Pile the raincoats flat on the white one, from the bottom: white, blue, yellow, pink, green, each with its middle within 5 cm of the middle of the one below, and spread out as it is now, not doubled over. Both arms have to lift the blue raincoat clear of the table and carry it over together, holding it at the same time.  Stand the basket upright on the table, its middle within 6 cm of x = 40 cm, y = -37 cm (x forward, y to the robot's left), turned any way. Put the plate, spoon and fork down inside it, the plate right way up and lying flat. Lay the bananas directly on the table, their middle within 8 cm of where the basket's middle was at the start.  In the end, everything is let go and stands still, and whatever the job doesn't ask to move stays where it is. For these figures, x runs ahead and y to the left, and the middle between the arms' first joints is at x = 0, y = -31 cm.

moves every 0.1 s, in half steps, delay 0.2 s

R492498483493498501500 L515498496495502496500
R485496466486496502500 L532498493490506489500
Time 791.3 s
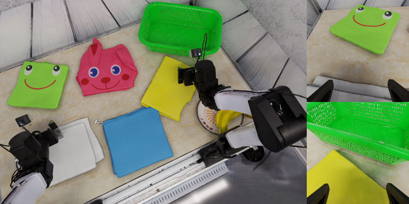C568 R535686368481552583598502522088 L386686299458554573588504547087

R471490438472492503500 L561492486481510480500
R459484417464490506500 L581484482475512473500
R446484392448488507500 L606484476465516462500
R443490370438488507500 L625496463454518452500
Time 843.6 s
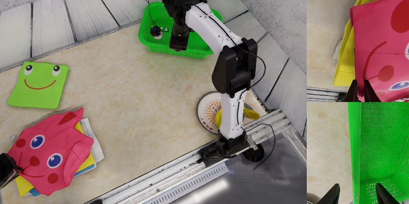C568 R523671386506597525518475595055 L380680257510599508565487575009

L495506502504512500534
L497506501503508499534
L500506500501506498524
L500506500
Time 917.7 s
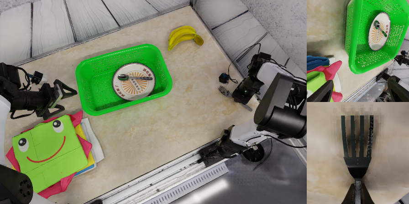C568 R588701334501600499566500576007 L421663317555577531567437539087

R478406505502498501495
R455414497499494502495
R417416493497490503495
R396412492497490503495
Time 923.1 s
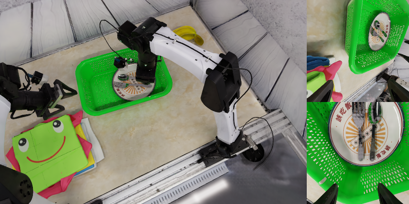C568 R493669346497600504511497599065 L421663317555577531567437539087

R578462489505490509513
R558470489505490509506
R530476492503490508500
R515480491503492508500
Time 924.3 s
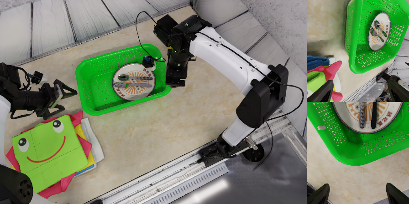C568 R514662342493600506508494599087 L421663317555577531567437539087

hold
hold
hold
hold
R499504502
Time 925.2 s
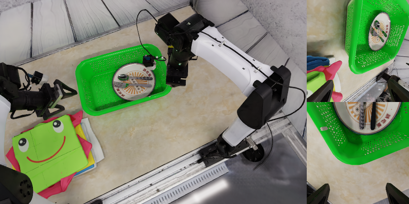C568 R514661342492599507508494600087 L421663317555577531567437539087

hold
hold
hold
hold
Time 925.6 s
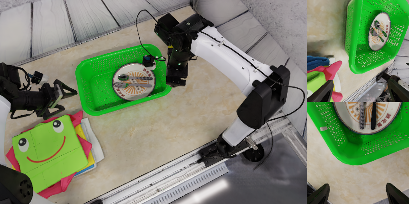C568 R514661342493600506508494600087 L421663317555577531567437539087

done
